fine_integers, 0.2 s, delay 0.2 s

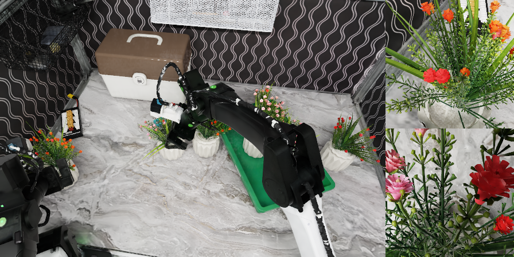R 382 107 98, 7 56 -82, 100 -8 2, 100. L 177 408 145, 70 41 -58, 51 -86 0, 99. Camera -75 -21 720, 61 9 -79, 14 -99 0
38222,10676,9831,-19648,-18215,-6333,9950,17686,40791,14492,-25020,-6860,-12957,9943

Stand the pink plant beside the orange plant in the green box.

37986,11946,6512,-19715,-18034,-5860,10000,17682,40794,14495,-25026,-6870,-12943,10000
